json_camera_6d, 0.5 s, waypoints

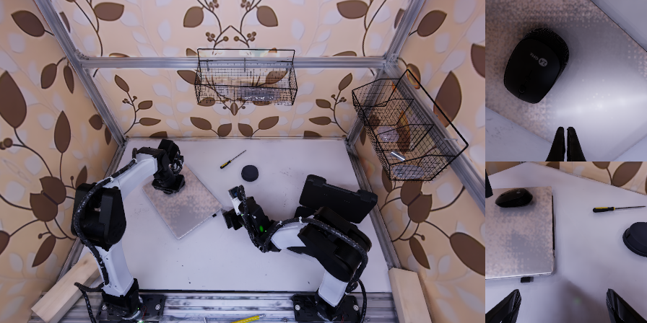R -35 167 917, -49 -26 83, 83 -44 35, 82. L -267 113 953, 2 52 86, 97 19 -14, 0. Camera 893, -1 -63 -77
{"right": {"position": [-0.035, 0.167, 0.917], "rotation": [-0.271, -0.861, -0.430, 0.827, -0.437, 0.354], "gripper": 0.082}, "left": {"position": [-0.267, 0.113, 0.953], "rotation": [0.236, -0.836, 0.496, 0.971, 0.190, -0.142], "gripper": 0.000}}

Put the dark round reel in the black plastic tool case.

{"right": {"position": [0.026, 0.083, 0.966], "rotation": [-0.284, -0.917, -0.278, 0.885, -0.363, 0.292], "gripper": 0.093}, "left": {"position": [-0.352, 0.134, 0.868], "rotation": [0.020, -0.942, 0.334, 1.000, 0.021, -0.001], "gripper": 0.000}}
